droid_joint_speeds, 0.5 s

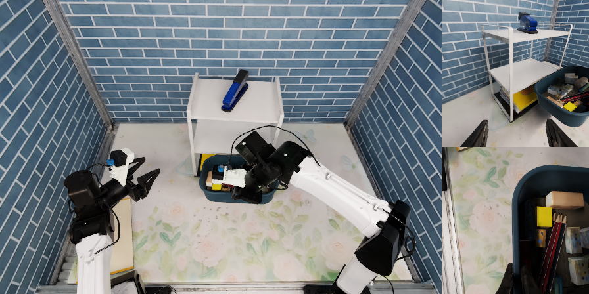R joints 47 98 98 -67 -15 -35, 241 7 220, 7 45 -89, 99 -12 2, 7. L joints 21 50 37 2 61 8, 292 260 292, 76 -64 -10, -65 -76 1, 62. Camera -127 63 890, 64 -2 -77, -1 -100 1

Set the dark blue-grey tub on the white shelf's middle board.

[0.00, 0.03, 0.02, -0.03, -0.01, -0.02, 1.00, 0.00, 0.00, 0.00, 0.00, 0.00, 0.00, 0.32]
